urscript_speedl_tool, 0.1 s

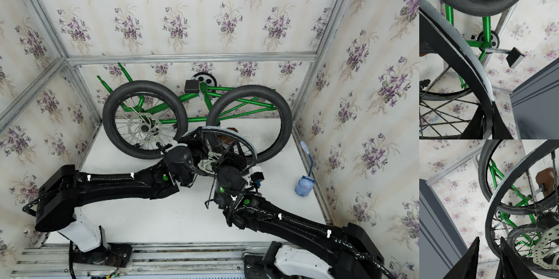R 76 511 429, 22 -4 98, -39 91 13, 35. L -34 507 497, 23 -5 97, -42 -91 5, 13. Camera 840, 0 74 67, 100 0 0

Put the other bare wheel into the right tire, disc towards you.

speedl(in_tool([0.002, 0.002, 0.025, 0.00, 0.00, 0.00]), a=5) # right
rq_move(161) # right
speedl(in_tool([0.000, 0.000, 0.000, 0.00, 0.00, 0.00]), a=5) # left
rq_move(255) # left
